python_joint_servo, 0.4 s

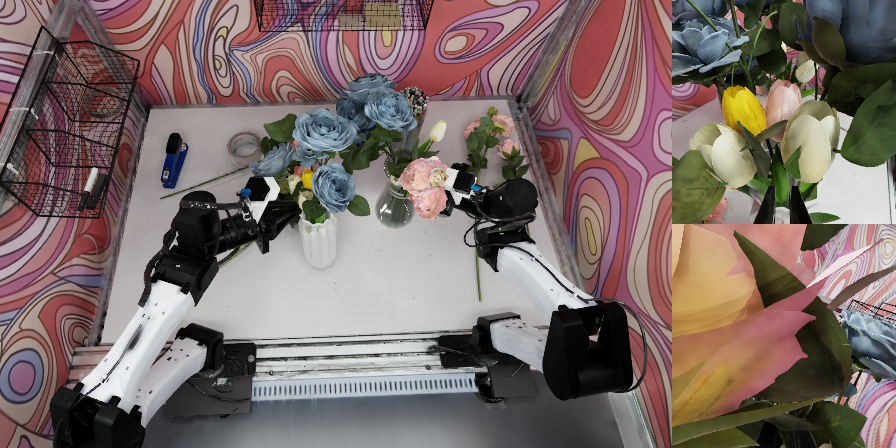R joints 7 65 29 52 -60 -10, 274 -126 313, 37 92 14, 82 -40 41, 9. L joints -21 48 35 -2 42 7, 231 99 274, 45 -87 -18, -88 -46 5, 9. Camera -157 35 964, 46 -2 -89, -4 -100 0
right.servo_j([0.120, 1.131, 0.512, 0.903, -1.055, -0.180])
right.gripper.move(0.009)
left.servo_j([-0.361, 0.830, 0.610, -0.031, 0.726, 0.129])
left.gripper.move(0.009)

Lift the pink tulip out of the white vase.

right.servo_j([0.128, 1.068, 0.559, 0.796, -1.055, -0.183])
right.gripper.move(0.000)
left.servo_j([-0.381, 0.847, 0.605, -0.012, 0.703, 0.119])
left.gripper.move(0.008)
